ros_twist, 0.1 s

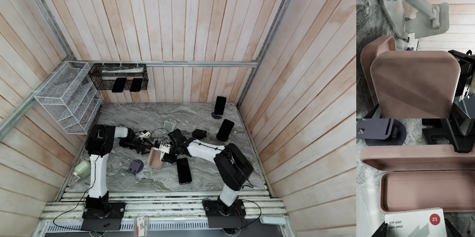R 262 11 76, 11 61 -78, 98 -19 -1, 55. L 325 93 54, -19 -98 -11, -1 -11 99, 67. Camera -128 -63 888, 64 -1 -77, -2 -100 0

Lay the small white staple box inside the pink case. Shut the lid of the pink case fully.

right_twist: {linear: {x: 0.000, y: 0.000, z: 0.000}, angular: {x: 0.00, y: 0.00, z: 0.00}}
right_gripper: {position: 0.045}
left_twist: {linear: {x: 0.000, y: 0.000, z: 0.000}, angular: {x: 0.00, y: 0.00, z: 0.00}}
left_gripper: {position: 0.062}
